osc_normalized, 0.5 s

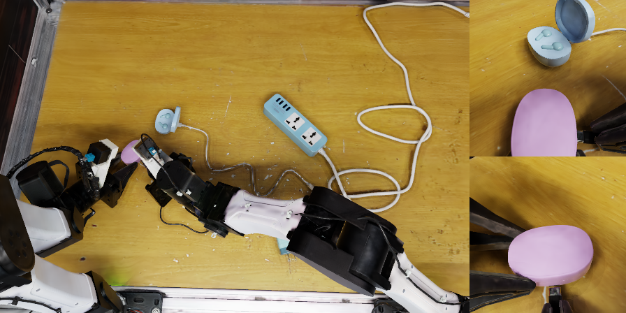R 292 257 17, 52 72 -47, 77 -63 -10, 8. L 298 309 19, 74 -52 -42, -57 -82 -1, 37. Camera 49 59 793, 33 2 -95, 3 -100 -1

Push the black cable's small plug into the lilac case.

[0.091, 0.045, 0.095, 0.034, -0.015, -0.016, 0.98, -0.038, -0.057, 0.002, -0.047, 0.006, -0.054, 0.36]
